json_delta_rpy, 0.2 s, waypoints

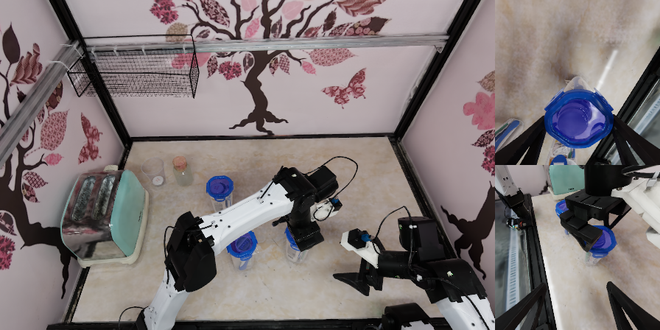R 139 -168 188, 32 75 -58, 92 -39 0, 83. L 232 -83 157, 6 -18 -98, -94 -35 1, 86. Camera -125 51 882, 64 1 -77, -1 -100 -2

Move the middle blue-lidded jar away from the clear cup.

{"right": {"position": {"x": 3.3, "y": 1.7, "z": 1.1}, "rotation": {"roll": 1.3, "pitch": -0.6, "yaw": 0.0}, "grip": 0.89}, "left": {"position": {"x": 0.8, "y": -0.8, "z": -1.9}, "rotation": {"roll": 0.0, "pitch": -0.1, "yaw": 0.0}, "grip": 0.82}}
